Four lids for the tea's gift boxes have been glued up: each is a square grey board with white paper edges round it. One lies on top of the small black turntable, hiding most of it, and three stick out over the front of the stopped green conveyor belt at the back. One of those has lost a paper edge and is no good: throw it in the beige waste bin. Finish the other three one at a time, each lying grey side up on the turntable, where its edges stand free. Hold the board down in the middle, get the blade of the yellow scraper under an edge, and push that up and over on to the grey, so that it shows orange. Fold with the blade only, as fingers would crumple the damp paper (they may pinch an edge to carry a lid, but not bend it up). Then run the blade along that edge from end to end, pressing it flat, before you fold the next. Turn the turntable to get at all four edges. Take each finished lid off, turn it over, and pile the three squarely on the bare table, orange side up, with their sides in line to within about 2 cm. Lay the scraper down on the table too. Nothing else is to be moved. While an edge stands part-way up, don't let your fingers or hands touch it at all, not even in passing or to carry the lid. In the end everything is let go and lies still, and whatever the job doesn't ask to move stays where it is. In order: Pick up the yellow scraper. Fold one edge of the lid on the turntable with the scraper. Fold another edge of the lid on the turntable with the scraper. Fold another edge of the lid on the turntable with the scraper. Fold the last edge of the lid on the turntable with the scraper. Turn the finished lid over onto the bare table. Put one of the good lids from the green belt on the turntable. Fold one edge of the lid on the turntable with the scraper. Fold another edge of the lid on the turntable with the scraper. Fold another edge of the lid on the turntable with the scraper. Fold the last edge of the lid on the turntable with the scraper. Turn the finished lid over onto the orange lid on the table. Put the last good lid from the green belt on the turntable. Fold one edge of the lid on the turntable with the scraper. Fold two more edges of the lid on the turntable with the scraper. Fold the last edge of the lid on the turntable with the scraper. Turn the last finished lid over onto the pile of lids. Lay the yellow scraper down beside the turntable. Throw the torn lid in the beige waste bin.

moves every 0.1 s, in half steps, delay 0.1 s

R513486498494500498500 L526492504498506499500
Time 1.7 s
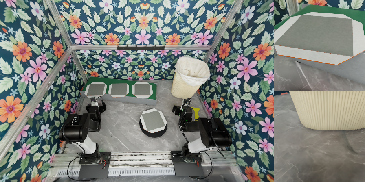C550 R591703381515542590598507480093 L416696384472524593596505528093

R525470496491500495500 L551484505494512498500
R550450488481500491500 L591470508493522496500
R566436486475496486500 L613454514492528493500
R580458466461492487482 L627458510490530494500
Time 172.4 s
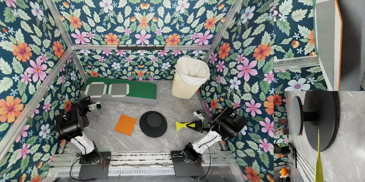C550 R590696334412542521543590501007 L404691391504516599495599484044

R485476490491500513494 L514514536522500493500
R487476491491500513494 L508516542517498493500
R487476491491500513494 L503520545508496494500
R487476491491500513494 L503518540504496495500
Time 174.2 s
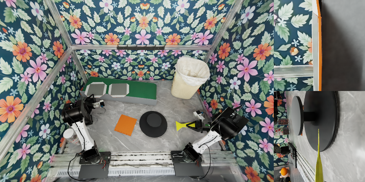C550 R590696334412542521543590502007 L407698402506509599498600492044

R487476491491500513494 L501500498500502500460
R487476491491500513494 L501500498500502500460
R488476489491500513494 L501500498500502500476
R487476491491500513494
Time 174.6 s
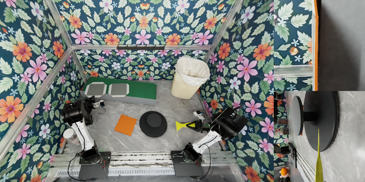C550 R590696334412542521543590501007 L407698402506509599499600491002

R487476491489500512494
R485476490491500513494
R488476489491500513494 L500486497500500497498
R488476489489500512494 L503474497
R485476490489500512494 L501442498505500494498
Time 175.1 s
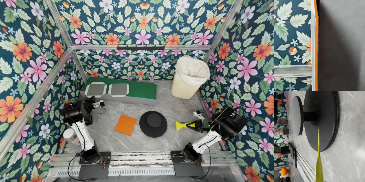C550 R590696334412542521543590502007 L407698402506510599499600490002

R485476490489500512494 L500410500512500495498
R488476489491500513494 L499388502517496496498
R488476489489500512494 L497384503518494497498
R487476491489500512494 L521402513514490496499
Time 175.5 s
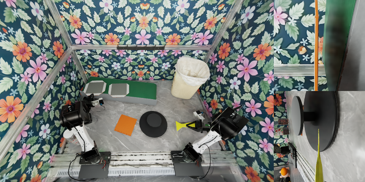C550 R590696334412542521543590502007 L407686401505505600502600495002

R485476490489500512494 L544420523511488494499
R488476489491500513494 L592450535502490491498
R488476489489500512494 L617466539501490490499
R487476491489500512494 L637472535499490492499
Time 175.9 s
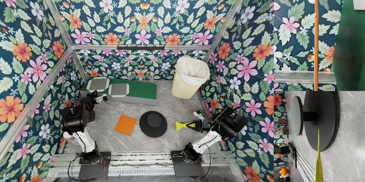C550 R590696334412542521543590502007 L423682405507506600505600493002

R485476490491500513494 L642470529499490492499
R488476489491500513494 L641468512501488493499
R488476489489500512494 L640466501502488494499
R485476490489500512494 L638466482502488494499
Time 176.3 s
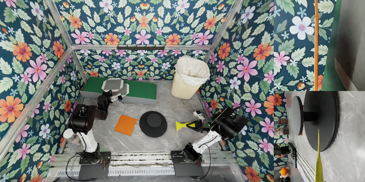C550 R590696334412542521543590502007 L452685406511513598506599486002

R485476490491500513494 L639464472504488495499
R488476489490500515494 L633464457505488497499
R488476489490500515494 L633462446505488497499
R485476490490500515494 L624464431505488497499
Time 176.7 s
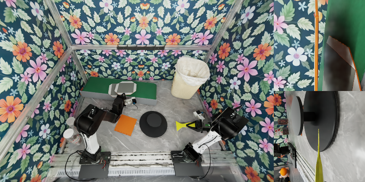C550 R590696334412542521544590502007 L477686399515517597504598482002

R485476490490500515494 L620468421507488498499
R485476490488500514494 L609470406508488497499
R485476490488500514494 L602472398510488498499
R487476491488500514494 L592478386510488498499
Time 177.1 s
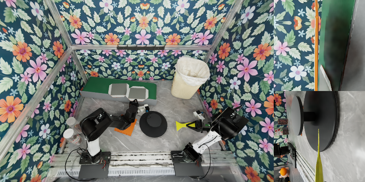C550 R590696334412542521544590502007 L504685380519517597500598483002

R488476489488500514494 L584482380510486498499
R488476489488502514494 L572484369511488496499
R488476489488502514494 L565482363512488495499
R485476490488500514494 L553486360512492495499
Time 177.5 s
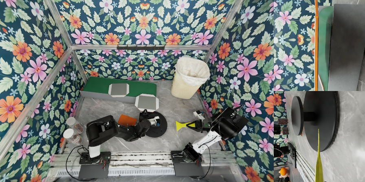C550 R590696334412542521544590502007 L519686359523515596497599485002

R485476490488500514494 L548488364512494492499
R487476491490500515494 L537504391511496488499
R488476489488502514494 L533516417508496485499
R488476489488500514494 L520534459505494486499
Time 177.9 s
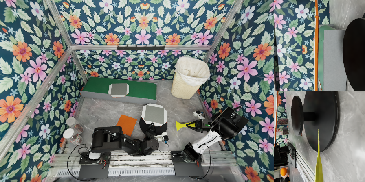C550 R590696334412542521544590502007 L529689335529511595494599490002

R487476491490500515494 L513538485502494483499
R485476490490500515494 L506536502503492484499
R487476491490500515494 L505534504502494486499
R487476491490500515494 L502522504502494489499
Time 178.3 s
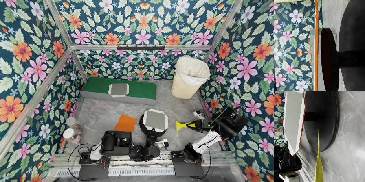C550 R590696334412542521544590502007 L531701331530511595493599491002

R485476490490500515494 L500512503504494493499
R488476489490500515494 L502500504502494494499
R488476489490500515494 L502496504502494494499
R485476490490500515494 L502494504503494497499
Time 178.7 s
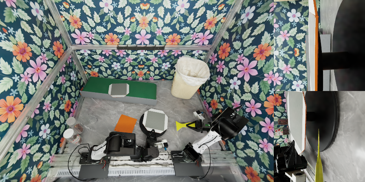C550 R590696334412542521543590501007 L531703331530510595495599491002

R485476490491500513494 L500494503501494498499
R485474490489500512494 L500494503501494498499
R487474491489500512494 L499494504501494498499
R487474491489500512494 L499496504
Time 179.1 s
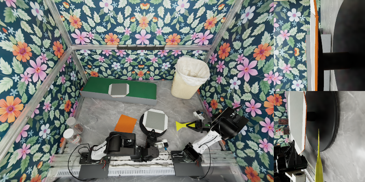C550 R590696334412542521543590501007 L531703331529510595496600491002

R488474489489500512494 L499496502
R488474489489500512494 L499498502
R488474489489500512494
R487474491489500512494
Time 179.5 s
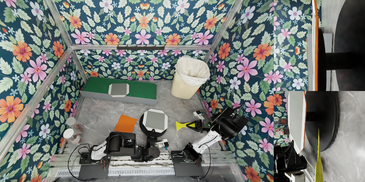C550 R590696334412542521543590501007 L531703331528509595496600491002

R488474489491500513494
R488474489491500513494
R486474488491500513494
R485476490491500513494
R485476490491500513494 L500500500500500500529
R485476490489500512494 L500500500500500500529
R485476490489500512494 L500500500500500500520
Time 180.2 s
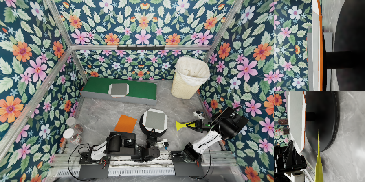C550 R590696334412542521543590502007 L531703331527509596497600492019

R485476490489500512494
R486476488489500512494
R486476488488500514494
R486476488488500514494 L499502486
R485476490488500514494 L497500473496502502500
